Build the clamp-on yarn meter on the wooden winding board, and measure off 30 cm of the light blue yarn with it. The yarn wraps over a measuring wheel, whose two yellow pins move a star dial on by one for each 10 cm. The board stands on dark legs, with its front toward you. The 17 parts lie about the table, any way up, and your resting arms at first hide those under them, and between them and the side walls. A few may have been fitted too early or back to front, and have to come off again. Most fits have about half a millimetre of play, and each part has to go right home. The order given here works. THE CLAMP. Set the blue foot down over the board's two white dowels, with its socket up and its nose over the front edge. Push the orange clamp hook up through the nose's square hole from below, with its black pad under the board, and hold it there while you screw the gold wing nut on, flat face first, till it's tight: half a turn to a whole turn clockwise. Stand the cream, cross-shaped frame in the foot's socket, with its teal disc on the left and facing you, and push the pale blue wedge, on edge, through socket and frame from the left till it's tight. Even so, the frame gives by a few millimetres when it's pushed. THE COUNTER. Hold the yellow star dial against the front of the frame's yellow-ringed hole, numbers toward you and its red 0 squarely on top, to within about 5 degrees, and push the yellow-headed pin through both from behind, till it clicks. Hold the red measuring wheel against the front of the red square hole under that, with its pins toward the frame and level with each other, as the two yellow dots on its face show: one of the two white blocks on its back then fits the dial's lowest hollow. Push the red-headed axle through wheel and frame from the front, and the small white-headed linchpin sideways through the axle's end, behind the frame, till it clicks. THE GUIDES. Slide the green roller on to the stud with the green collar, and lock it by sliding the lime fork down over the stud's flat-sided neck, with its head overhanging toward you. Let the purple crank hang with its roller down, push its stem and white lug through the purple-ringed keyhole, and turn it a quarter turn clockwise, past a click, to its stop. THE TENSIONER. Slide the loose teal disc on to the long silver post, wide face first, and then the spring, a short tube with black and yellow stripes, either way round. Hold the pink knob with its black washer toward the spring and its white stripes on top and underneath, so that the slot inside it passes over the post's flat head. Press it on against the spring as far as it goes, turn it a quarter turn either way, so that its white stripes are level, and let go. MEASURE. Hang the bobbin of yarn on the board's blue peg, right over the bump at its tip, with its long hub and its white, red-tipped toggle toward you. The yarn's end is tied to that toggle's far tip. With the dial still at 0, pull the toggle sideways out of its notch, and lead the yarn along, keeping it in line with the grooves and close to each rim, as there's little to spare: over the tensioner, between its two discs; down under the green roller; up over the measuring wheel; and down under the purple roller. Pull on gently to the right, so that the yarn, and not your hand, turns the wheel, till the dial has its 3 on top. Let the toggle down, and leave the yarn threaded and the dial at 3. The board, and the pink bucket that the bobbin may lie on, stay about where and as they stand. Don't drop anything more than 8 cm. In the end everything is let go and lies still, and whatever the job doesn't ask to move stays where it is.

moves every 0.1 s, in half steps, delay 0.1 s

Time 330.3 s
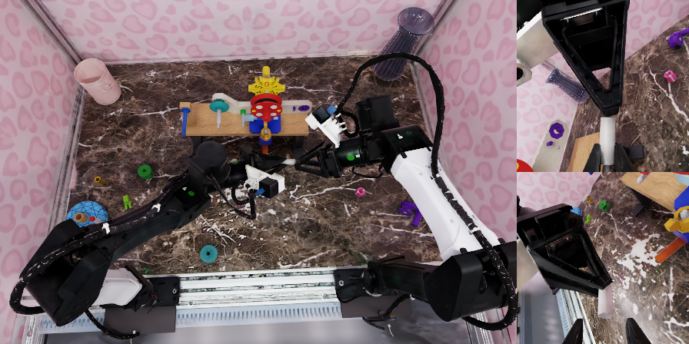C569 R520664319413550500537565566036 L513665322592520533508573432011

R488498512511506497500
R488496512511506497500
R488496512511506497500
R488498509511504497500
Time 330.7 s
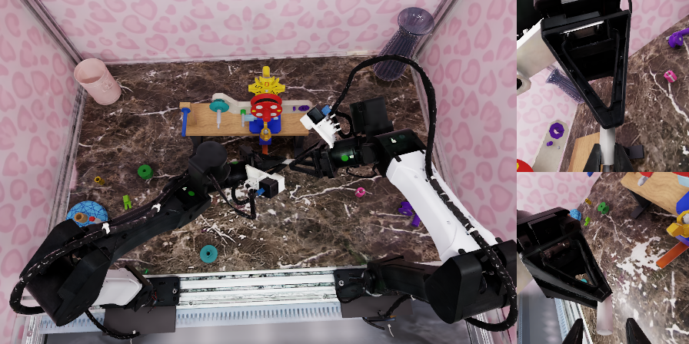C569 R517665319413550501538565566036 L513665322592520533508573432011

R489498510511504497500
R495496509510504499500
R499494509510504499500
R500492507510504499500
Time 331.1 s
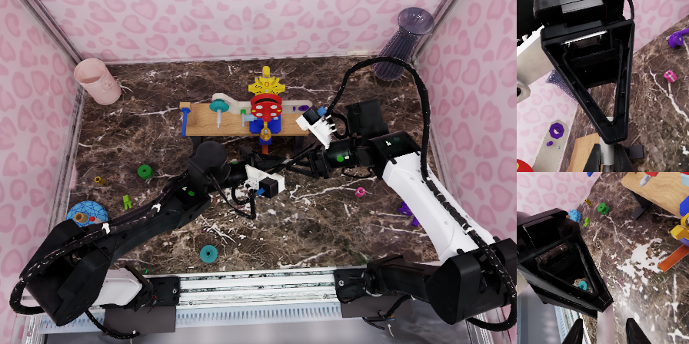C569 R516666319413550501538565566036 L513665322592520533508573432011

R500490507511504497500
R500490507511504497500
R501490505511502497500
R501492505508502498500
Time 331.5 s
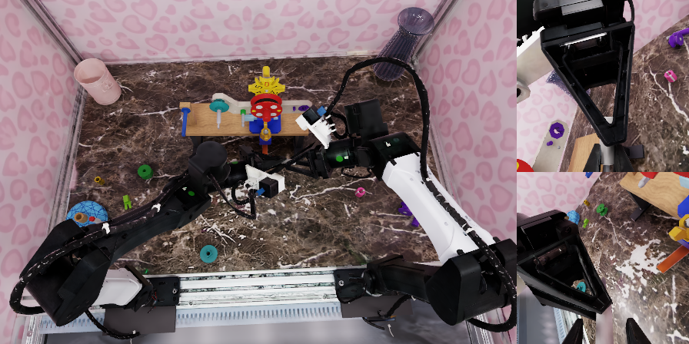C569 R515665320414550503539563567036 L513665323592520533508573432011

R502496504
hold
hold
hold
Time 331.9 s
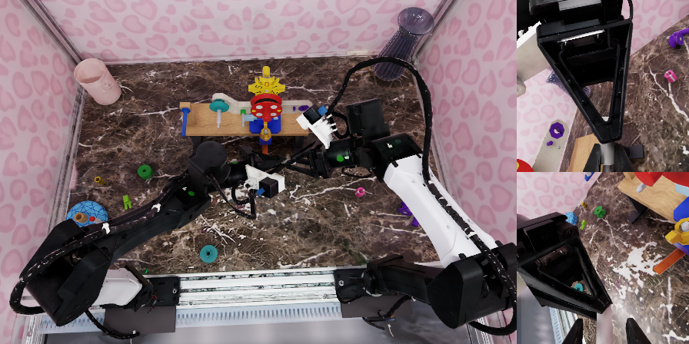C569 R516665320414551504540562568036 L513665323592520533508573432011

hold
R500498500502500501464
R500498500502500501464
R500498500502500501487
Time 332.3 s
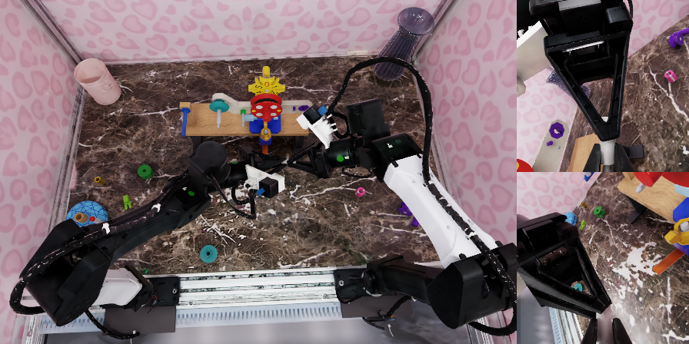C569 R516665320414551505540561568011 L513665323592520533508573432011

R500500500500500500490
R500500500500500500490
R500500500500500500490
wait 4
L499502502500500500519
L499502502500500500519
L478498494500500500515
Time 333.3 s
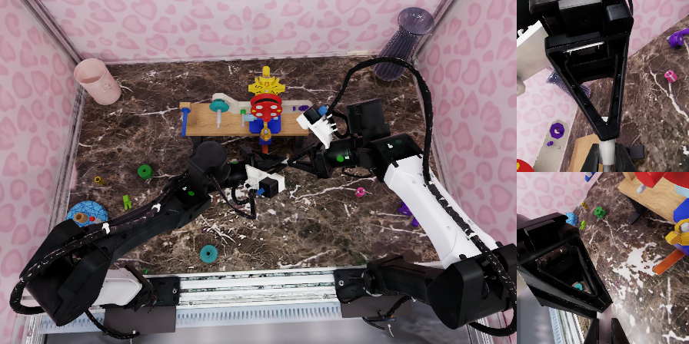C569 R516665320414551505540561568011 L513665323592520533508573432028

L457492486
L437480485491498499517
L427468481486498496517
L438456495470498491509
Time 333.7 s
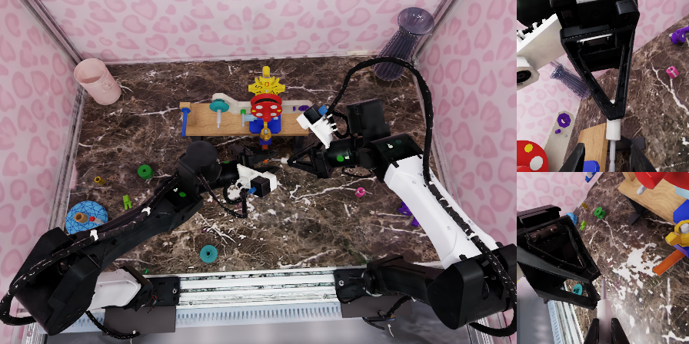C569 R516665320414551505540561568011 L506661323591519536512572432045

L449460504457498490500
L458462514445498490500
L461448518443496486500
R516486519506496501490 L464446513444498485500
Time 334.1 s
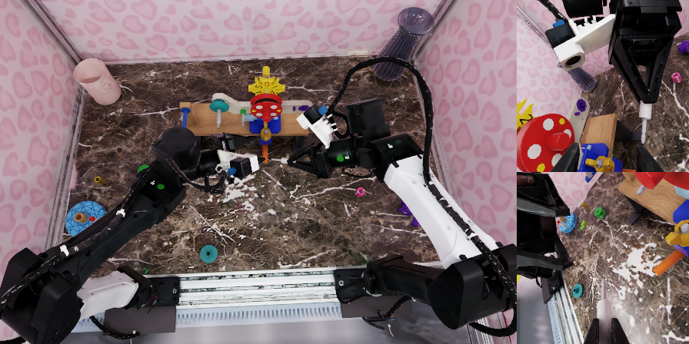C569 R516665320414551505540561569011 L497651329590521537521554419045

R533472541512490503490 L465452507446498486500
R535464547514488504490 L474466501453500488500
R540460553517484506490 L476472502455500489500
R539464540516478508490 L475474506453498488500
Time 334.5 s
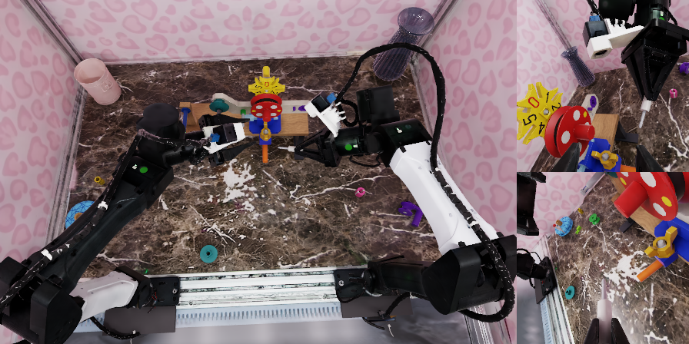C569 R521660328414551508539555574011 L493645332591522536526537411045

R533466534514478508490 L479478508460498489500
R536466536514476511490 L481484512456498487500
R538464537514476511490 L483490516453498488500
R531468533513478510490 L484494514458498488500
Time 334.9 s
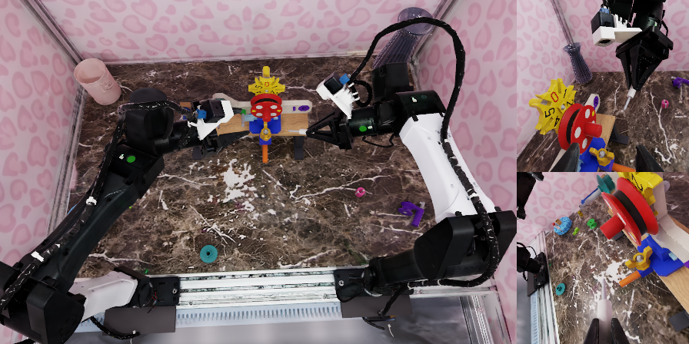C569 R527654337413549505531547583011 L489640336591523536532519407045

R524474541518476513490 L482488517456496487500
R518480544523474516490 L480486521451494484500
R507488558531474521490 L480484530447492484500
R499500560535476524490 L480488532443492482500
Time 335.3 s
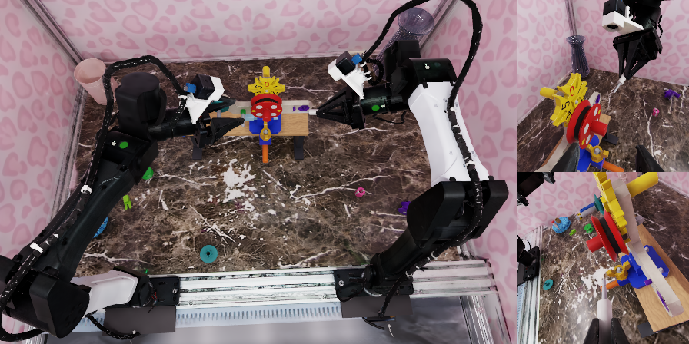C569 R531651348411545503520534592011 L486637341590524536538498407045

R491506558537478525490 L484494530443492482516
R486506562538478526490 L484498530441492481516
R482506564540480527490 L484498530441492481508
R478508566542480528490 L483494532443492479500
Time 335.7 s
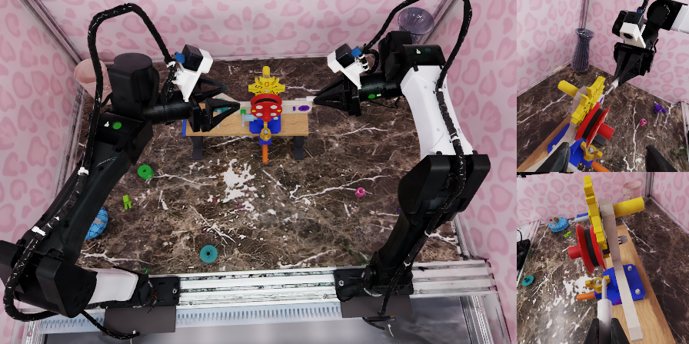C569 R530653358407537501507515599011 L483635348590525536543471414060

R472510551530486523490 L483494532443492479500
R464508536522488521490 L484494530443492479500
R456504518512492514490 L486496531443492479500
R453506509504494512490 L488500530443490479500
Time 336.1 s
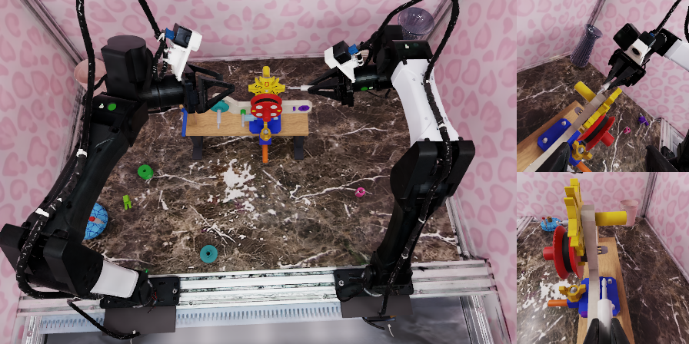C569 R526655364405530501501499600011 L480633355590526536544446428060

R456512506497498510490 L495506532443490479500
R458502503497500510490 L497510531443490479500
R473486502499500509490 L503516534443490479500
R486474501500500507490 L505520534444490480500
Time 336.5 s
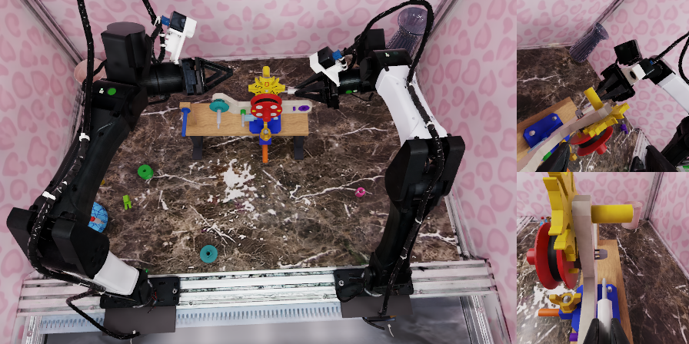C569 R519660365404529499499501600011 L480634361590526536542426448060

R496472500500500507490 L511524535445490478500
R499474497499500506490 L517528534445488478500
R500474496499500506490 L522528532450490479500
R500476496499500506490 L523522531458490481500
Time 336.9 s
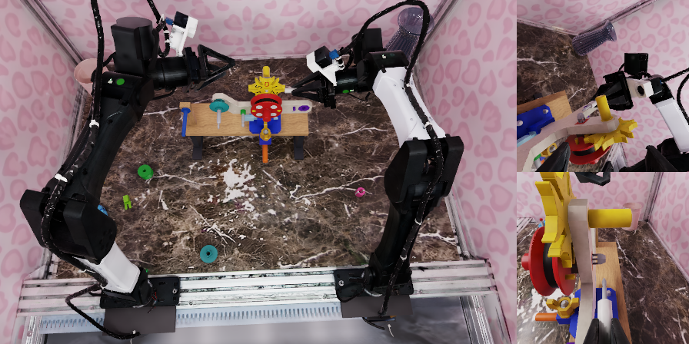C569 R518660365404529500500501600011 L481639366589528535538411475060

R500476496500500507490 L521514527465492484500
R500480496 L518506516478496489500
R502490497 L517504515485496491500
L515504514488496493500
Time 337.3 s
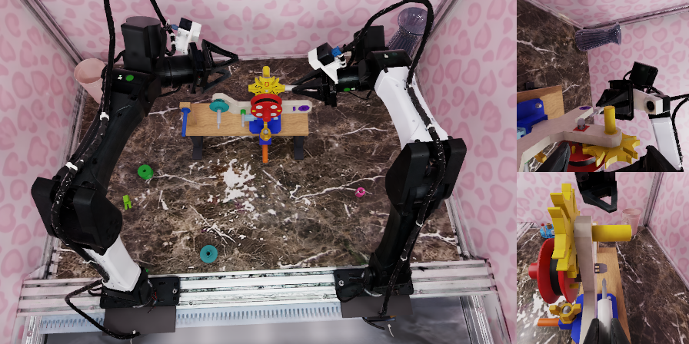C569 R518656365403526500500500600011 L483642369590528534533406491060

R502510501 L516508517488496493500
R502512501 L517510518488496493500
R502512501 L517512518486496492500
R502510501 L517510518488496493500
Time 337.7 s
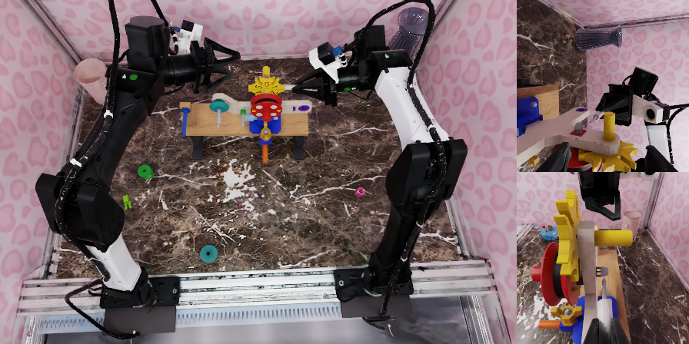C569 R518656364403526500500500600011 L484644371590528535530404500060

R502508501 L513506513491498495500
R499504502 L511500509
R499504502 L509498505
R499504502 L509500505
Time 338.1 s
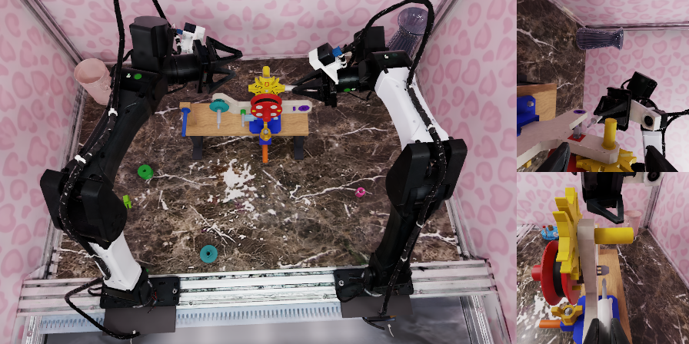C569 R518656364403526499500500600011 L485644372590527535527404505060

R501504503 L508504502
R501504503 L508504502
R500504500 L508504502
R500504500 L505502503
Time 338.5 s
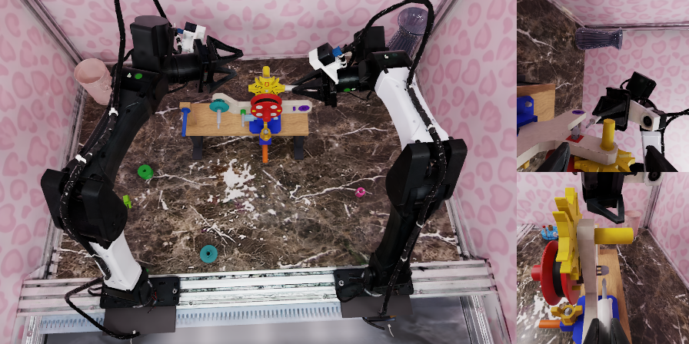C569 R518656364403526499500500600011 L486644372590527534527404505060

R500504500
R502504501
hold
hold
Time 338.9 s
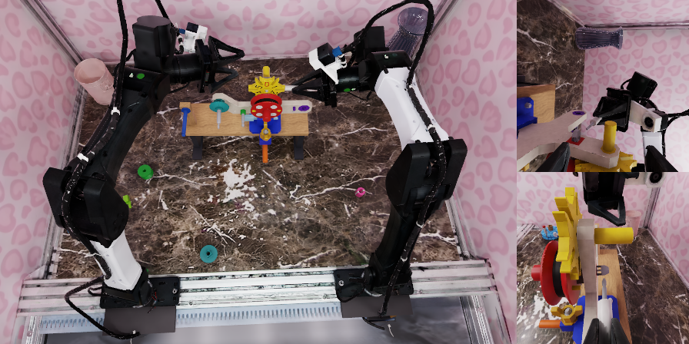C569 R518656364403526499500500600011 L486644373590527534527404504060

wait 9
R496506500
R490510497
R491508495
R490502497
R487494494
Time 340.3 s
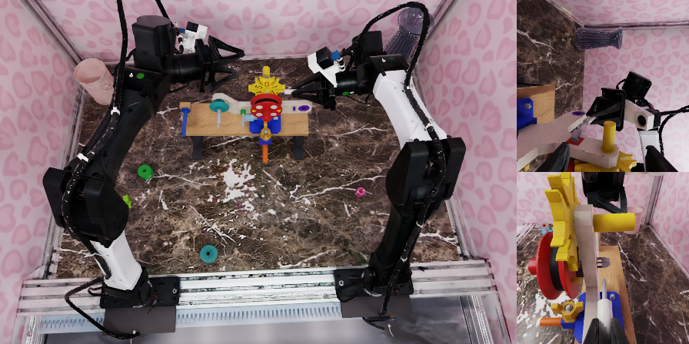C569 R518660364403526499500503600011 L486644373590527534527404504060

R485488493
R488482493
R490472494509500501490
R494470494509500501490
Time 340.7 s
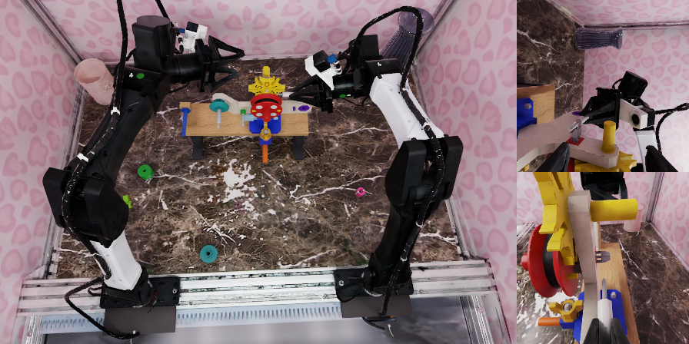C569 R517662364403526499500504600011 L486644373590527534527404504060

R495470492506500501490
R494468491506498501490
R495472492506498501490
R496480495
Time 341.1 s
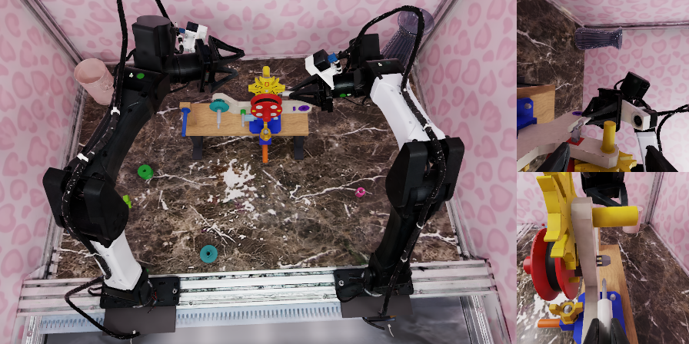C569 R517660363403526499500502600011 L486644373590527534527404504060

R498488499
R500492500
R500494500
hold
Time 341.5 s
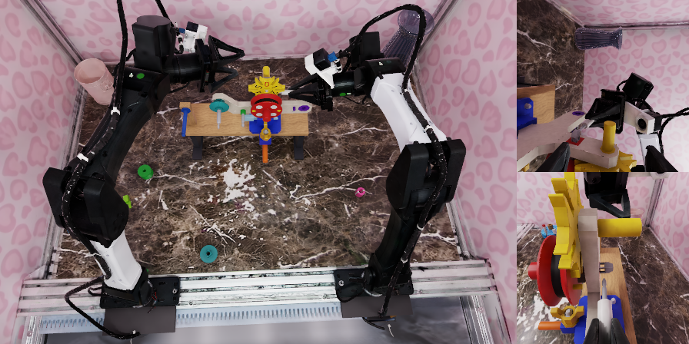C569 R516659363403526499500501600011 L486644373590527534527404504060

hold
hold
hold
hold
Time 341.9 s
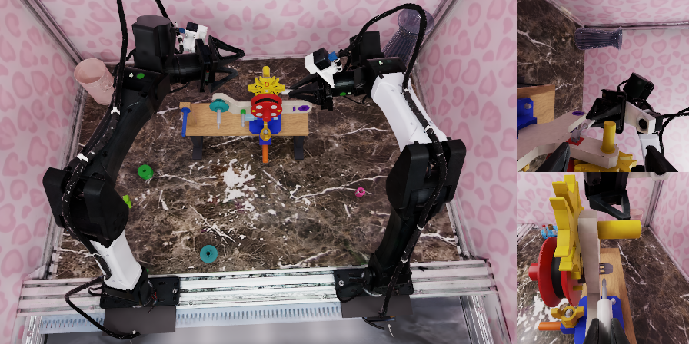C569 R516659363403526499500501600011 L486644373590527534527404504060

R497498501
R496498500
R496498500
R497498498
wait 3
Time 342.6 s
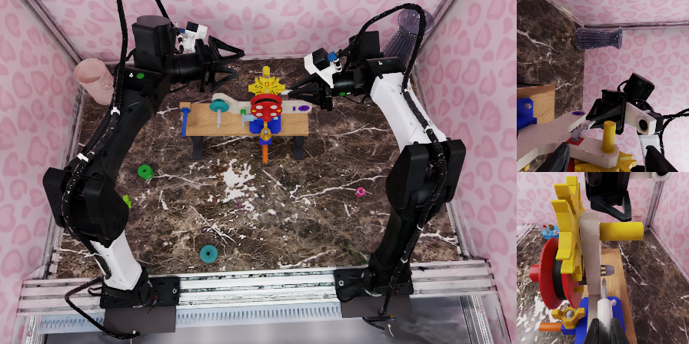C569 R516658363403525499499501600011 L486644373590527534527404504060

hold
hold
hold
R500504500
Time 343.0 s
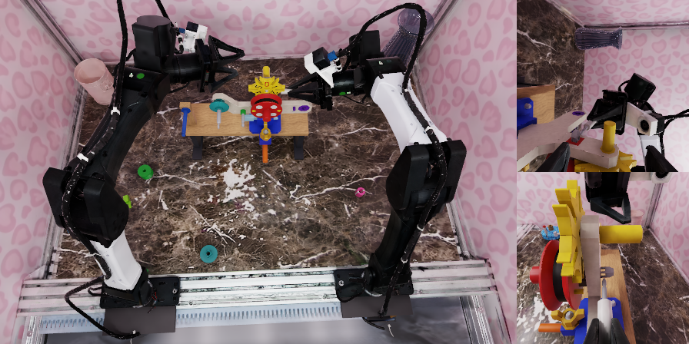C569 R516658363403525499499501600011 L486644373590527534527404504060

R500504500
R500504500
R500504500
R498504499
R498504499
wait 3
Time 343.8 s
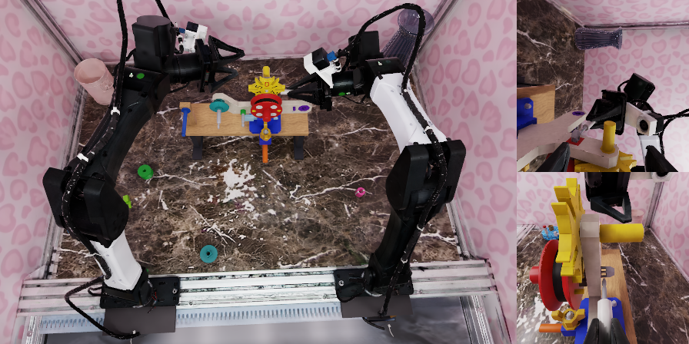C569 R516658363403525499499501600011 L486644373590527534527404504060

hold
R496500500
R490500501
R486500501
R483498501
R490498501
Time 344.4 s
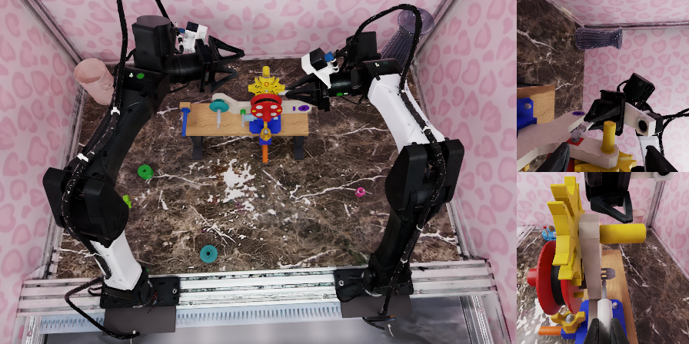C569 R514659363403525499499502600011 L486644373590527534527404504060

R490496501
R490496501
R490496501
R491496499505498499490
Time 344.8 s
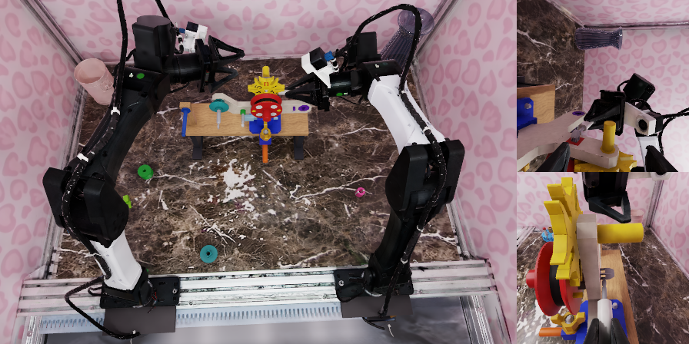C569 R514659363403525499500503600011 L486644373590527534527404504060

R491496499507498500490
R491498499507498500490
R491498499
R491498499
R496500500
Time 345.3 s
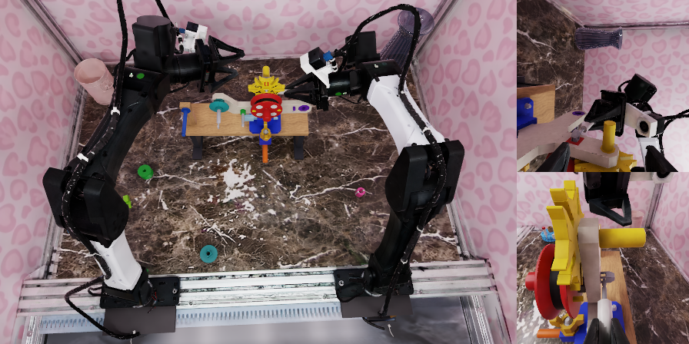C569 R512658363403525499498500600011 L486644373590527534527404504060

R508502502
R511502502
R511502502
R511502502
R509502501
R505502499
R503502499
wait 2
R497500498
R491500495499498502490
R487498494
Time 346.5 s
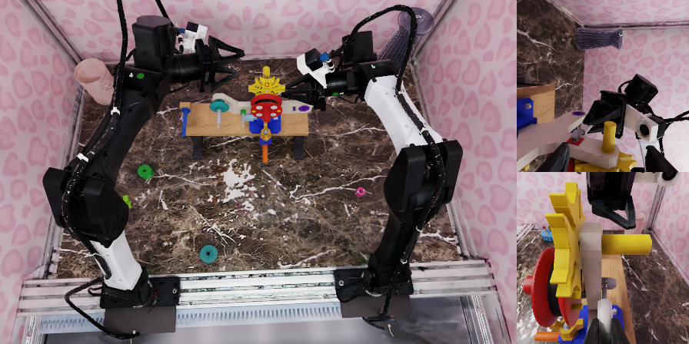C569 R512658363403525499498499600011 L486644373590527534527404504060

R484496492499496502490
R484496492498496503490
R479494492501494503490
R479494492501494503490
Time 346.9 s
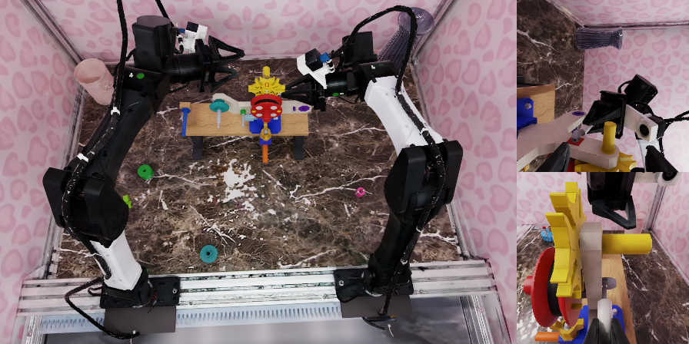C569 R512658363403525498498500600011 L486644373590527534527404504060

R479494492501494503490
R481494493501494503490
R481494493501494503490
R481494493501494503490
R481494493501494503490
R481494493
R483494494
R485496493
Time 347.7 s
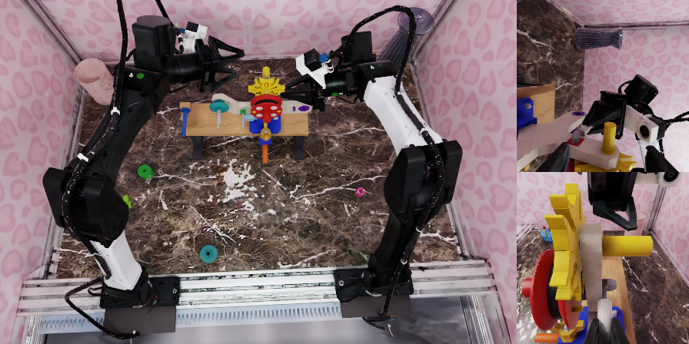C569 R511658362403525498498498600011 L486644373590527534527404504060

R490496494
R490496494498496503490
R491496495498496503490
R494500499499498502514 L478486486
R498502503500498500511 L456470473
R502506508501500498508 L438456460
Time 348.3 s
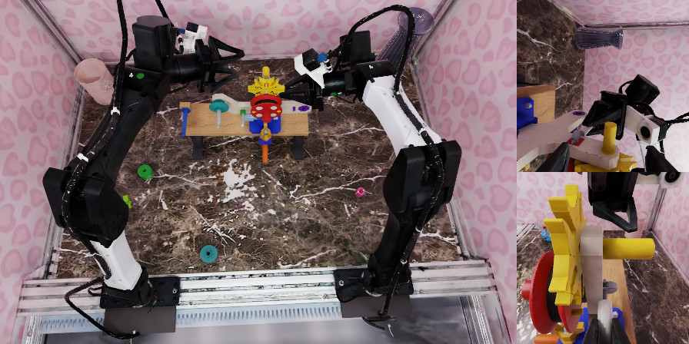C569 R508657361403524495495498600022 L485644372590528534528404505060

R518516520500506496500 L445458464
R535518524500506496500 L439474458501502505500
R554512526500508496500 L439496454497502512500
R570508531500508496500 L425506450496502518500
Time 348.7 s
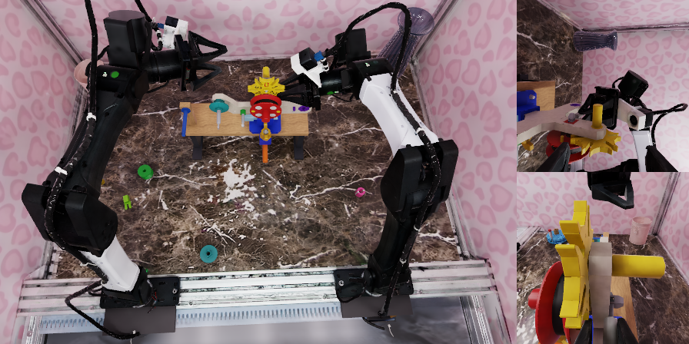C569 R508656361403524494493499600021 L476638368589529536530404503060

R590504529501512491500 L415512451496500526513
R604508526499514486500 L415516448500500531513
R605518520497516482500 L424522449499500532507
R602530509492518471540 L424534449497498536500
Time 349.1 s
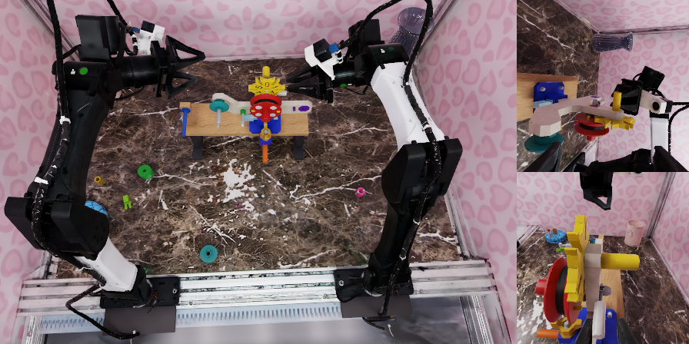C569 R518650364403524497496494600021 L462639363584540538541409504073

R603538500491522462540 L420538451498498538500
R602542499491524457529 L420538454498498538500
R606542492494526452509 L419538453498498538500
R610530485498526450505 L419538453497498540500
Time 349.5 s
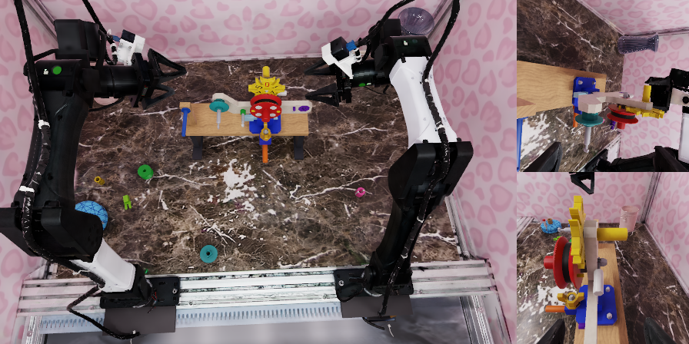C569 R527653364406534502502499600069 L450644358575554539556418506073

R609520482501526449500 L423536453498498538500
R615530472498526450500 L425542454497500540500
R616548463493526446500 L428550454497502540500
R614560459489524449500 L434556455493504538500
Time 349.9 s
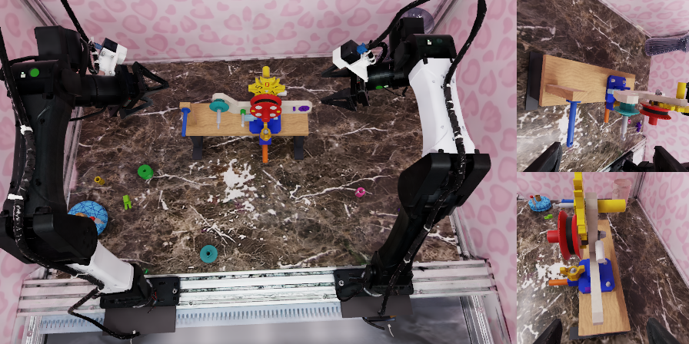C569 R538653360414550510510497599069 L438648353563566541570429506073

R611566455491522450500 L440568456490506536500
R609570452490520452500 L445570459488508535500
R609574445489520453500 L446574458486508534500
R595560460493516458500 L456558464488506528500
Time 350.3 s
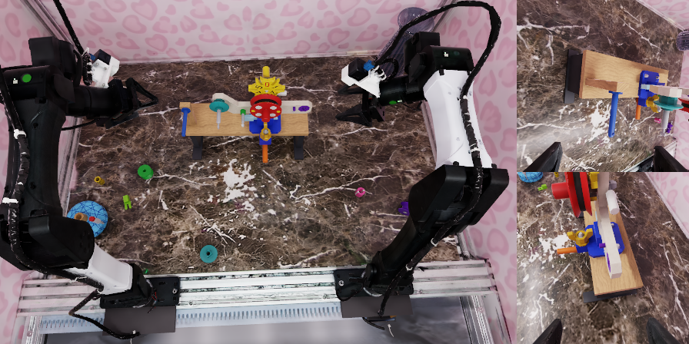C569 R547660352424564512517501599069 L430657349552577537581442506073

R595558460494516459500 L461558464489508526500
R598560459493516458500 L464562466488510528500
R605568447492516455500 L464574464487512529500
R596556458493514461500 L468560471488508523500
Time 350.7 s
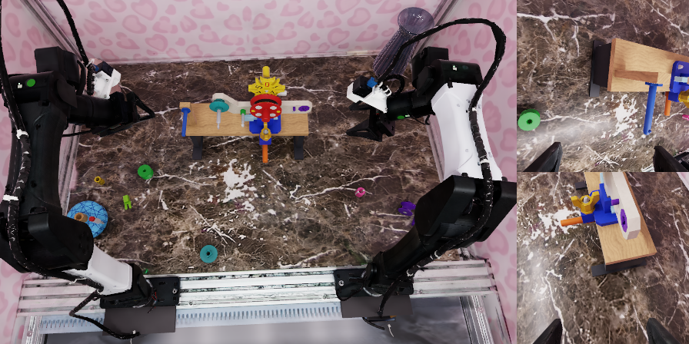C569 R555666345433573513522503597069 L425665345543585531588453505073

R595558455494514459500 L470562472488510523500
R597560452493514458500 L471564475489512526500
R604568441489516456500 L470578472486514527500
R595554452492514460500 L478566475488512523500
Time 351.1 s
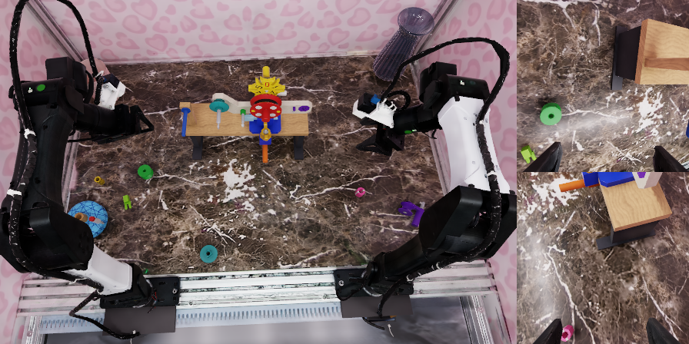C569 R563673338443581512527504596069 L421674342535591524593464502073

R595556452492514460500 L479568478488512523500
R598558447490514459500 L479572478487514525500
R605566435488516455500 L479584473483516527500
R596554446489514460500 L484570476485514521500
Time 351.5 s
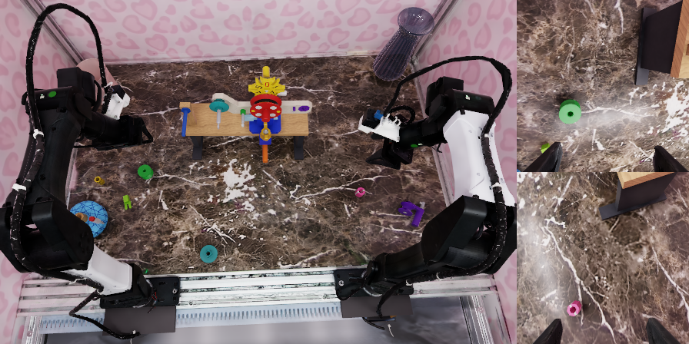C569 R571679332453588512532504595069 L418683340526595519597474498073

R594554445490512459500 L483574478484514523500
R597556444488512458500 L480582476481514524500
R603564431487514457500 L480598471477514526500
R594550442489514460500 L484586472479512522500
